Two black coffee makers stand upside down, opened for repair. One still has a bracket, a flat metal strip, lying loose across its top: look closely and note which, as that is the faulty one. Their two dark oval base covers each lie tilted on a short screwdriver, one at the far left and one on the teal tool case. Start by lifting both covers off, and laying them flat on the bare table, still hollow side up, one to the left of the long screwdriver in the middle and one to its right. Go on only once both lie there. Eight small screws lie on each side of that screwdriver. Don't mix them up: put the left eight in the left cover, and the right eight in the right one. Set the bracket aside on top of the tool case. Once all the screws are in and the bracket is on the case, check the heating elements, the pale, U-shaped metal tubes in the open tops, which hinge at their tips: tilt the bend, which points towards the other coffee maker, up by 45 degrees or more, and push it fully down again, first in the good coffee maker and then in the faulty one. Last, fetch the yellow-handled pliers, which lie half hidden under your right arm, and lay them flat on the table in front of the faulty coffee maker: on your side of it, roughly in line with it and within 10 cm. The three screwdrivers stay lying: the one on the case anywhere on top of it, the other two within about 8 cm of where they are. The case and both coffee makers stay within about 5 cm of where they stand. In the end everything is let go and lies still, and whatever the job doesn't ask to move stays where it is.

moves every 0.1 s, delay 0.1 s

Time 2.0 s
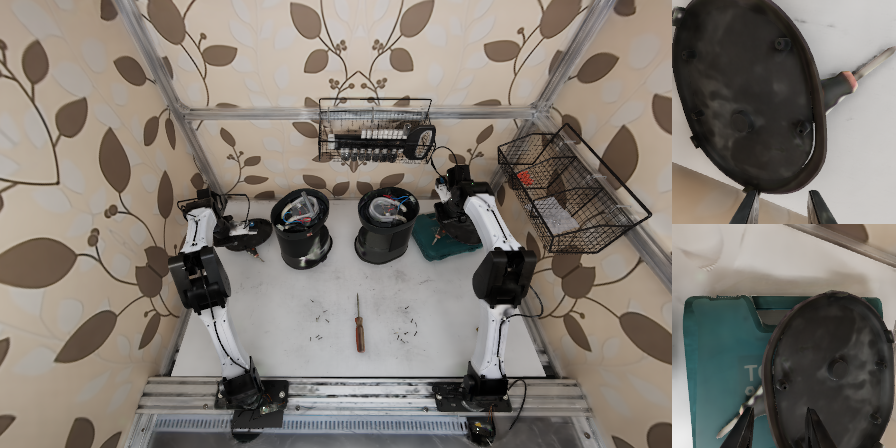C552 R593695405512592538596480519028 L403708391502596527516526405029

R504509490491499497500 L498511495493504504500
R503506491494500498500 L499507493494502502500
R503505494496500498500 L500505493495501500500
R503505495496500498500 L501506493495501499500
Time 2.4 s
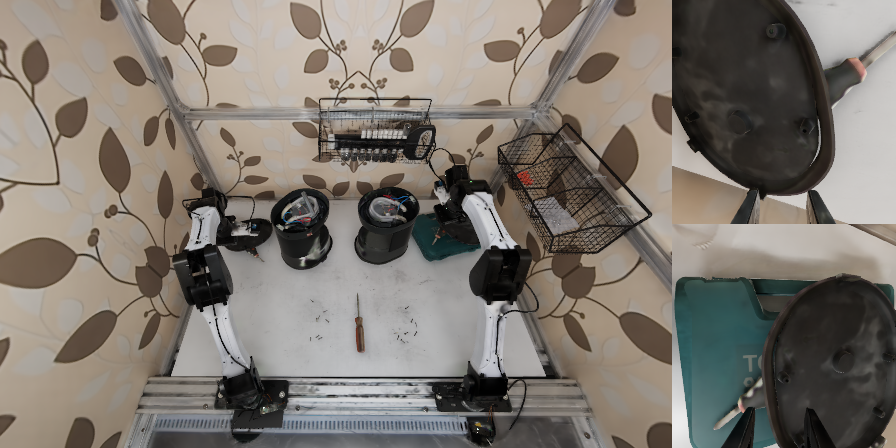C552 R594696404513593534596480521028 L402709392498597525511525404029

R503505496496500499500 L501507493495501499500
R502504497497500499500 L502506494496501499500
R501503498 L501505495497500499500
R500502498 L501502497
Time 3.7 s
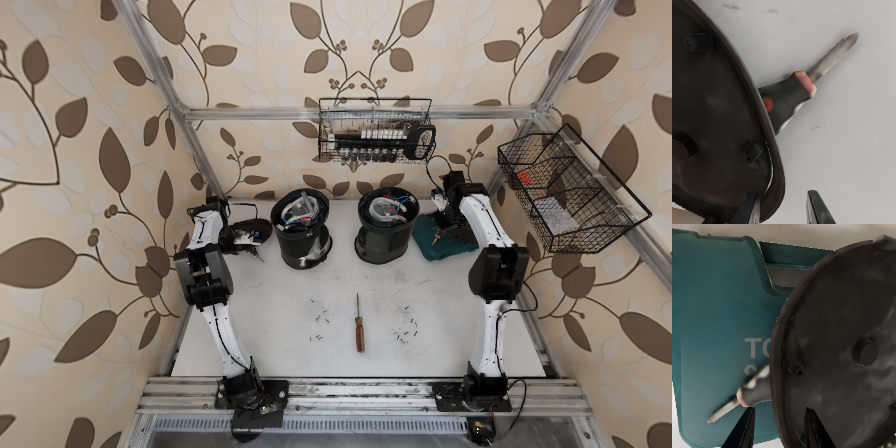C552 R594702400514596525594479527028 L405716385501599515512515402029

R500504497499495500500 L504496503507496499500
R500502499500496500500 L503499504506497499500
R500501501502498501500 L503497505506498499500
R500502502 L503495507506498499500
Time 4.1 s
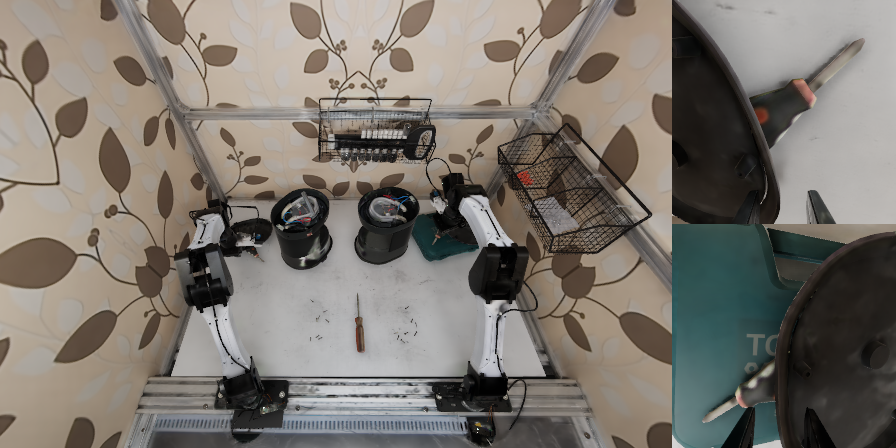C552 R594705399514596523593479531028 L405719385501599517514516402029

R501503502 L503497505505499499500
R500500504503500501500 L504499504504499499500
R500500504503500501500 L504501503503499499500
R499499504503499501500 L504500503503499499500
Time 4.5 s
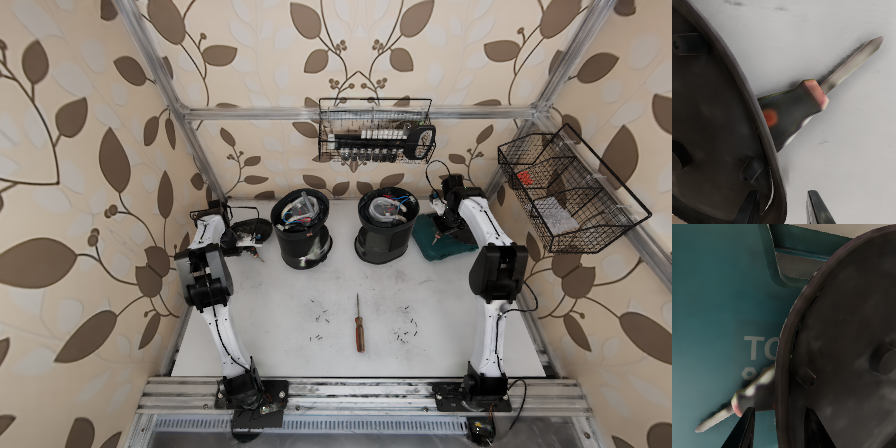C552 R595707399514596523593479531028 L405720386501598519514518403029

R499499502 L504499502503499499500
R499498501 L504499501
R499497501 L504498500
R499496501 L503497501
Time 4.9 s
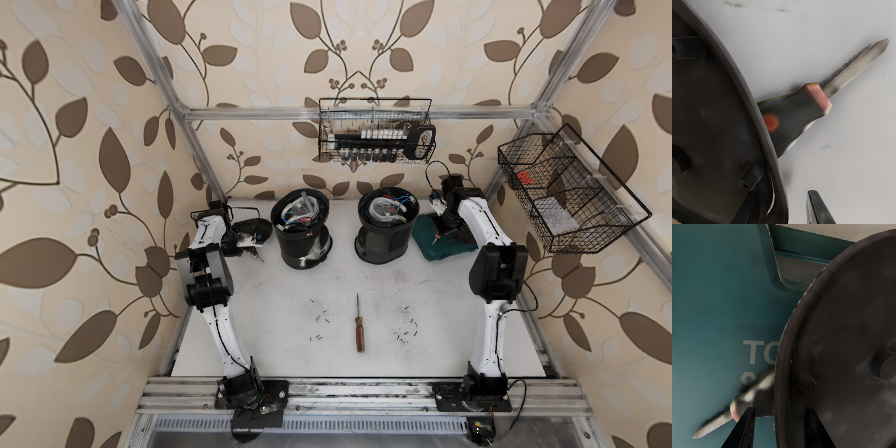C552 R595707399514596524592479532028 L405721386500598519514519403029

R499496501 L503497500
R500495501 L503495500
R500495500 L503494501
R500495500 L503492501
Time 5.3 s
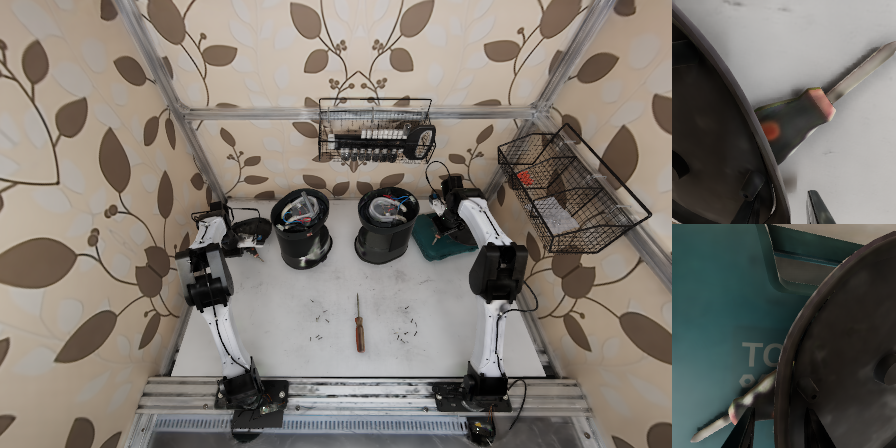C552 R595708399514596524592478532028 L406722386500598520515520403029

R499495500 L502493501
R499495500 L501494500
R499496500 L500496500
R499496500
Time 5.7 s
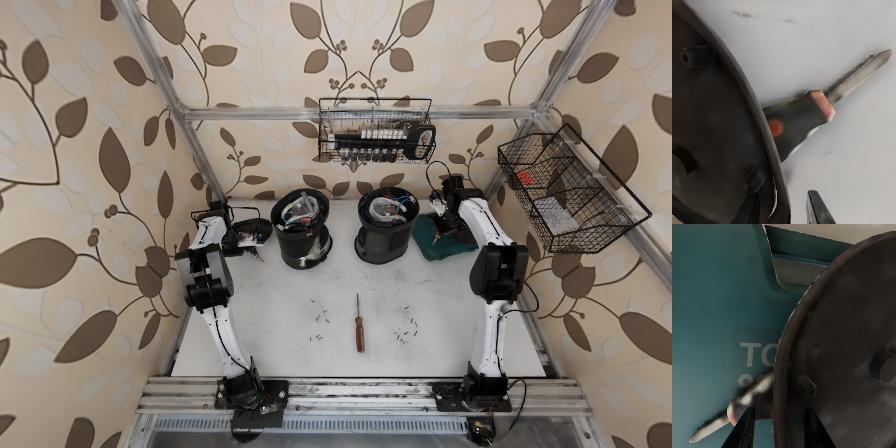C552 R595708400514596525592478532028 L406720387501598522515521403029

R499496500
R499496500
R500496500
R500497500
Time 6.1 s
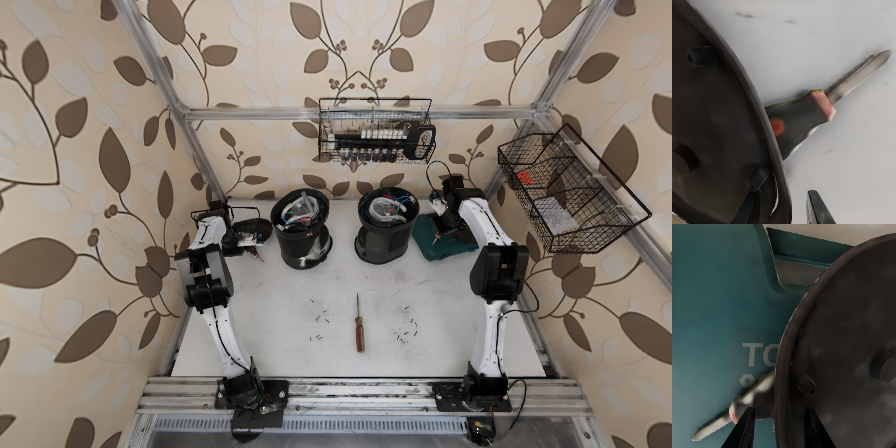C552 R595707400513596525592479532028 L406720387501598522515521403029

R500498500
R500498500
R500497499
R500495500
R500496500
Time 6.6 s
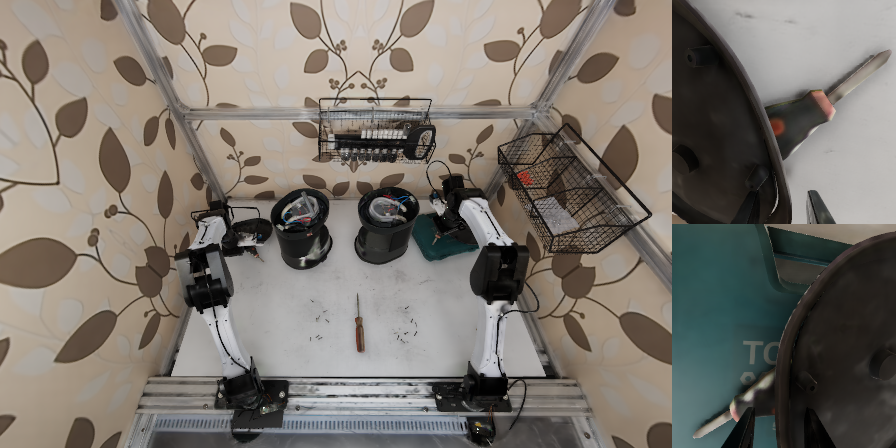C552 R595707399513596525592479532028 L406720387501598522515521403029

R500496501
R500497501
R500497502
R501497502
R501497502
